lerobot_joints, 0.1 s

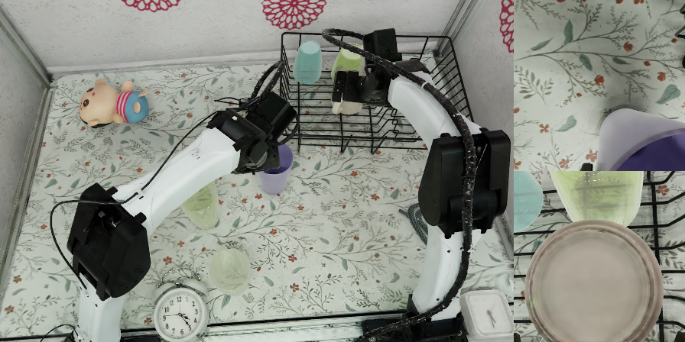R joints 4 121 100 -38 1 14, 536 -269 114, 55 1 -84, -14 -98 -11, 93. L joints -45 121 106 -56 -13 -45, 369 -12 118, 39 -6 -92, 2 -100 7, 6. Camera -40 -3 835, 47 -1 -88, -7 -100 -2
{"right_j1.pos": 3.6, "right_j2.pos": 121.2, "right_j3.pos": 99.8, "right_j4.pos": -37.9, "right_j5.pos": 0.8, "right_j6.pos": 13.9, "right_grip.pos": 99, "left_j1.pos": -44.6, "left_j2.pos": 121.4, "left_j3.pos": 105.8, "left_j4.pos": -56.0, "left_j5.pos": -13.0, "left_j6.pos": -45.5, "left_grip.pos": 7}

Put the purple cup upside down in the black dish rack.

{"right_j1.pos": 3.6, "right_j2.pos": 108.7, "right_j3.pos": 88.6, "right_j4.pos": -32.2, "right_j5.pos": -8.4, "right_j6.pos": 20.7, "right_grip.pos": 100, "left_j1.pos": -42.1, "left_j2.pos": 112.8, "left_j3.pos": 99.5, "left_j4.pos": -52.5, "left_j5.pos": -6.1, "left_j6.pos": -47.2, "left_grip.pos": 0}
